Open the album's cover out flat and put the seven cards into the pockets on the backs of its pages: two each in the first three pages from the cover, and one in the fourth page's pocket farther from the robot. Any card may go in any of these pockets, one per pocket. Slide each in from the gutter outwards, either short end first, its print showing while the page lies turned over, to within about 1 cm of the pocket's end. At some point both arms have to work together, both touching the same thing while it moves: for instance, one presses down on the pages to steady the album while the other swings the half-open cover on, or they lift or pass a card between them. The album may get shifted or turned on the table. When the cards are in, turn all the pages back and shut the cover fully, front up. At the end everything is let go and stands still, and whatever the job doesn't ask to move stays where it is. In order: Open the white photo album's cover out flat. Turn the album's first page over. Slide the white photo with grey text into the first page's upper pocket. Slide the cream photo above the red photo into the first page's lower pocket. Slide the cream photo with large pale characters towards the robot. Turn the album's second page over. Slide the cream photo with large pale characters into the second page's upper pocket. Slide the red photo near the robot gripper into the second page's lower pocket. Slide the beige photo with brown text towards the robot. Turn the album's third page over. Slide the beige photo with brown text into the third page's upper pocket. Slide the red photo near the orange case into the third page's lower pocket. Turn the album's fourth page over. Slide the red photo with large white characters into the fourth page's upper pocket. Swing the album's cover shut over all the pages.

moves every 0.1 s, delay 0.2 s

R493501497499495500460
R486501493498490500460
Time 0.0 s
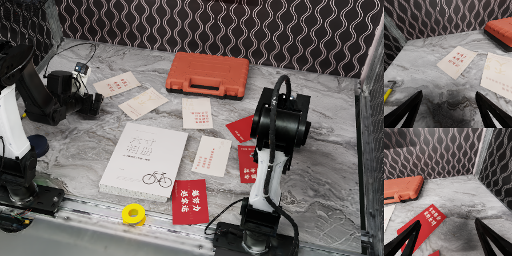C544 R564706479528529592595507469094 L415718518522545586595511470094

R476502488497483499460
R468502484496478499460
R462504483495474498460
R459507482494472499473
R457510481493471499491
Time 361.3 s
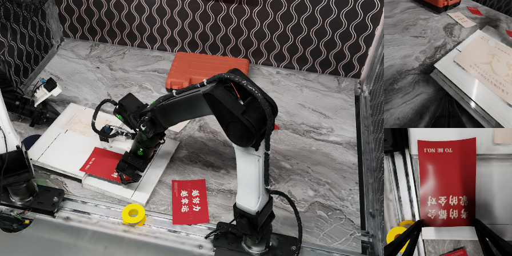C544 R457718439464593511533502594091 L398727498581557515531481407000

R484494509
R483494509502500502500
R482494509503500502500
R481494508503500503500
R481494508503501503500
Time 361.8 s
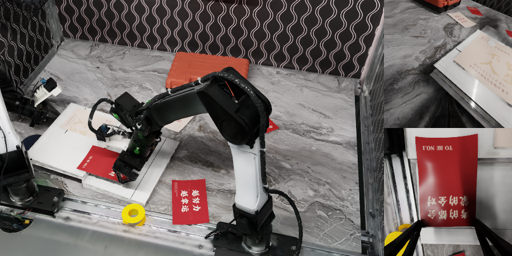C544 R455719441465593510533503594091 L398728498581557515531481407000

R481493509503501503500
R483493508503501503500
R485492507503501503500
R486492506503501504500
R487492506503501504500
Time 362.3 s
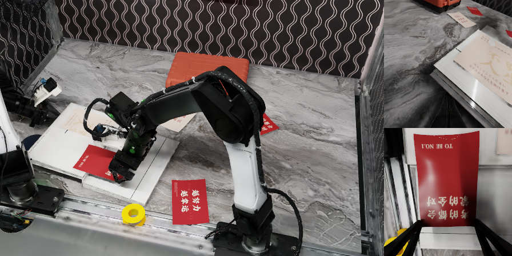C544 R452720441465593510533502594091 L398728498581557515531481407000

R487492506503501504500
R487492506503501504500
R488492506502501504500
R490492506502501504500
R492493506502501503500
R494494505502501503500
R495495504502500502500
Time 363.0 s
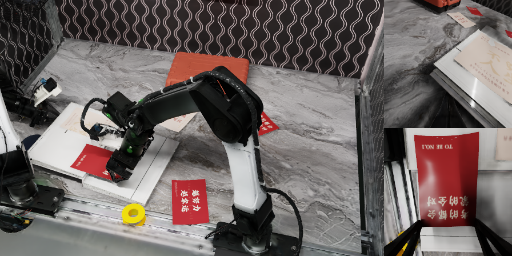C544 R451719442464593511533502594091 L398727498581557515531481407000

R498498502
hold
hold
hold
hold
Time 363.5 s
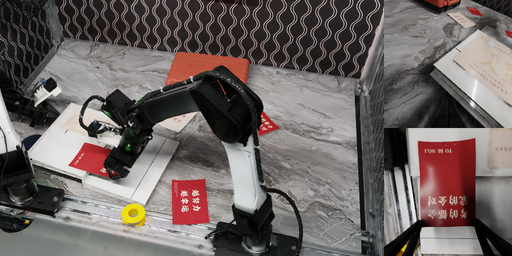C544 R449718443462592512534501594091 L398728498581557515531480407000

R501500500500500500514
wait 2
R502501499
R503501498
R503501499
R504497498500500500500
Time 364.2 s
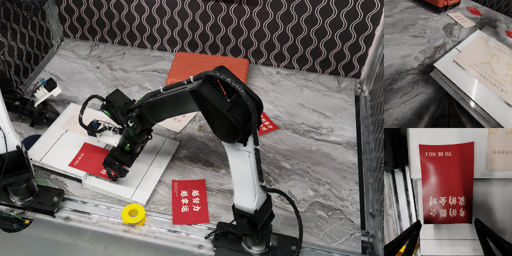C544 R449717443462591513534501594092 L398728498581557515531480407000

R505493497500500501500
R510494496502501506500
R513495494503501509500
R515498493503501510500
R507497497502500509500
R504497500503501509500
R504497500503501510500
R507497497503500510500
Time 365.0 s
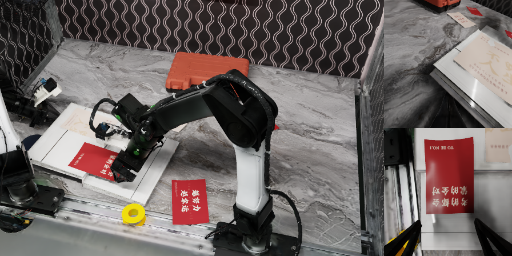C544 R453717441455588516534500594092 L398728498581557515531480407000

R507496498503501511500
R504495499502500510500
R501496500501500507500
R499496501501500505500
R500498500500500504500
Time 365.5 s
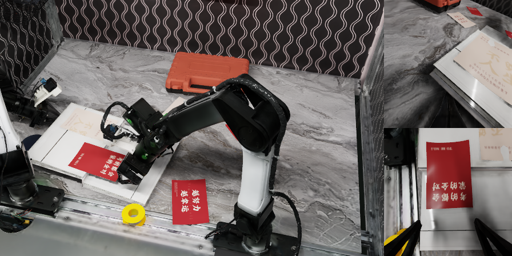C544 R455717440448583519535500594092 L398728498581557515531480407000

hold
R502500498
R502500499
hold
hold
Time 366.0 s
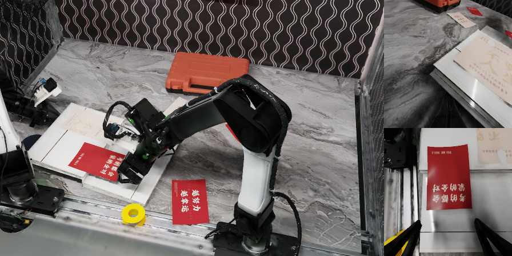C544 R455717440445582519534501594092 L398728498581557515531480407000

hold
hold
hold
R501504500500500499495
R500509500500500499495
R500512501500500499495
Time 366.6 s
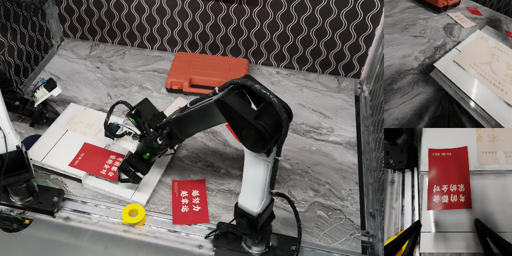C544 R455716440445581519534501594091 L398728498581557515531480407000

R500514502500500499495
R500516502500500499495
R500518501499500498495
R500518501499499498495
R500517501499499498495
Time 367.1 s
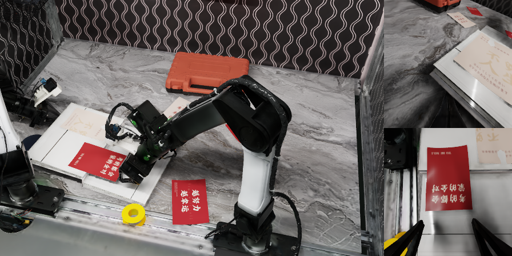C544 R455719440444580520535501594082 L398728498581557515531480407000

R500514501499499498495
R500512500499499498495
R500510500500499498495
R501509499500499498495
R501510499499499498495
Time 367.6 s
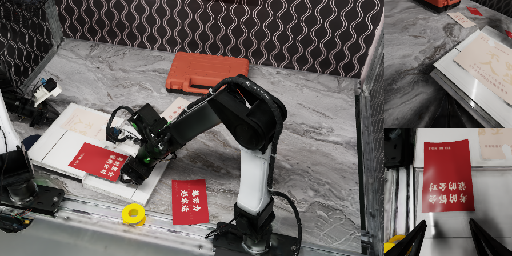C544 R455721441443580520535501594073 L398728498581557515531480407000

R501510499499499497495
R501508499499499498495
R501505499500499499495
R500501500500500500495
R500500500500500500495
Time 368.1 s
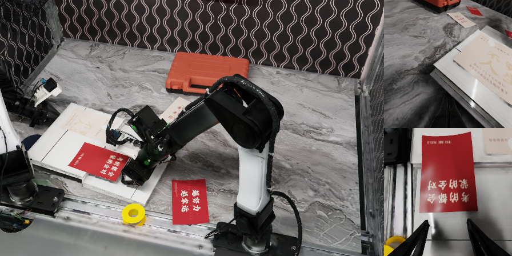C544 R455723440445581519534502594064 L398728498581557515531481407000

R500501500500500499495
R500500500500500500495
hold
hold
hold
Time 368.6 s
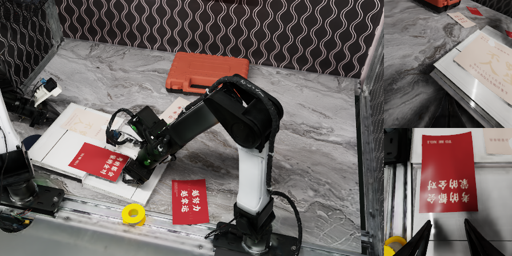C544 R455723440445581519534501594056 L398728498581557515531481407000

hold
R497500501
R495501502
R493501503
R490499504
R487495507
R487494507
R487494506
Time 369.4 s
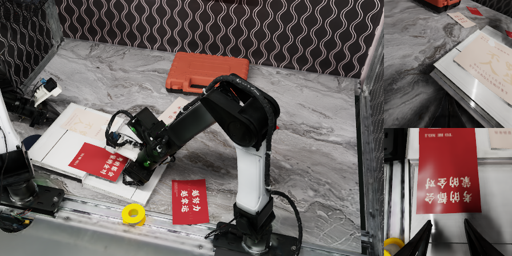C544 R454725441446582518534502594056 L398728498581557515531481407000

R486494506
R486494505
R486494505
R487495504
R487495504
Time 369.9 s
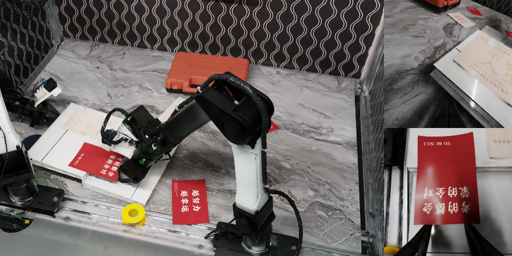C544 R451725442445582518534502594056 L398728498581557515531481407000

R487495505
R487495505
R488495505
R489495504
R488496504
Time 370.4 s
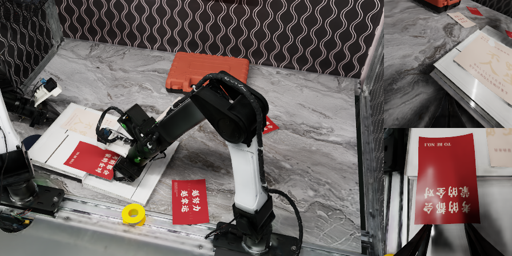C544 R448724444444581518533502594056 L398728498581557515531481407000

R489496504
R489496504
R489496504
R489496504
R489497504
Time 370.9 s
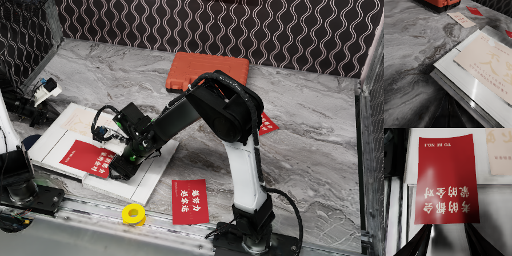C544 R445724445444581518533502594056 L398728498581557515531481407000

R489497503
R490497503
R489496503500502498500
R488496504499502497500
R490496503499502497500
